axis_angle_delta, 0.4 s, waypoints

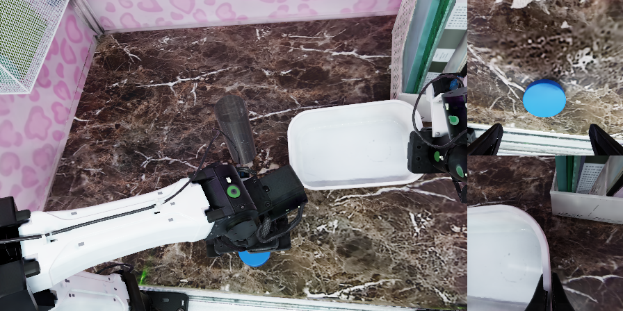R 296 -214 131, 60 12 -79, 8 -99 -9, 5. L 128 78 68, 0 -1 -100, 15 -99 1, 92. Camera -4 -2 710, 42 17 -89, 7 -98 -16

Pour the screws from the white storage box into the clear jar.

right position: -0.5 -0.4 -5.2; rotation: 0.34 0.88 -0.34 10.0; gripper: 0.0
left position: 0.1 0.0 0.0; rotation: 0.16 -0.24 -0.96 0.4
